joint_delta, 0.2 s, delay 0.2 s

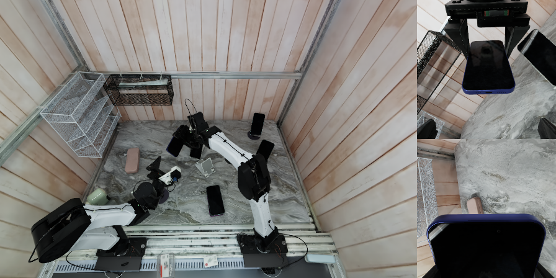R joints 36 119 108 -29 -19 61, 442 72 207, 39 69 -61, -12 -62 -77, 71. L joints -47 75 15 61 -35 53, 300 121 195, 98 -22 1, -13 -60 -79, 93. Camera -128 -63 888, 64 -1 -77, -2 -100 0

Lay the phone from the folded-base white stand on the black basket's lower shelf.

R501492501489486511459 L500500500500500500499
